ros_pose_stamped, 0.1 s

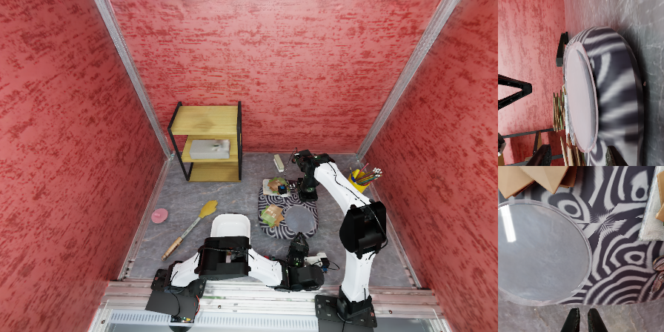R 361 -149 134, 3 1 -100, 99 14 3, 4. L 210 -139 78, 96 -16 -24, -24 3 -97, 38. Camera -118 13 883, 64 10 -76, 14 -99 -1
right_pose: {position: {x: 0.3611, y: -0.1485, z: 0.1344}, orientation: {x: 0.656, y: 0.754, z: 0.011, w: 0.008}}
right_gripper: {position: 0.0045}
left_pose: {position: {x: 0.2104, y: -0.1390, z: 0.0775}, orientation: {x: -0.512, y: 0.600, z: -0.471, w: 0.395}}
left_gripper: {position: 0.0381}

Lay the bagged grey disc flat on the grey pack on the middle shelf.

right_pose: {position: {x: 0.3611, y: -0.1486, z: 0.1344}, orientation: {x: 0.657, y: 0.754, z: 0.012, w: 0.009}}
right_gripper: {position: 0.0042}
left_pose: {position: {x: 0.2102, y: -0.1377, z: 0.0758}, orientation: {x: -0.510, y: 0.603, z: -0.469, w: 0.395}}
left_gripper: {position: 0.0380}
